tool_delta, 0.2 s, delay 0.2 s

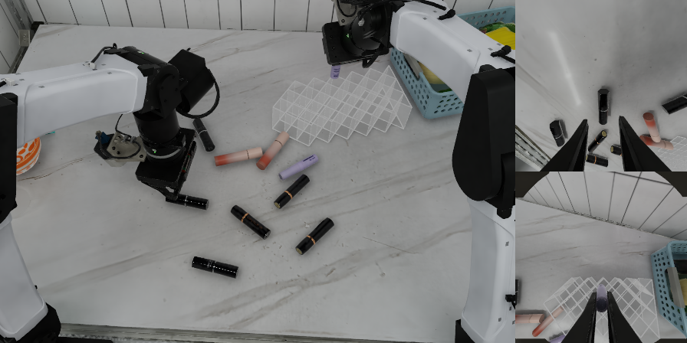R 144 579 669, -14 78 61, 97 0 23, 17. L -143 663 440, 1 100 0, 22 0 98, 41. Camera 728, -1 82 57, 100 1 0

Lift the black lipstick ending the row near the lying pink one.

R500505500497500501493 L498500514501500499501
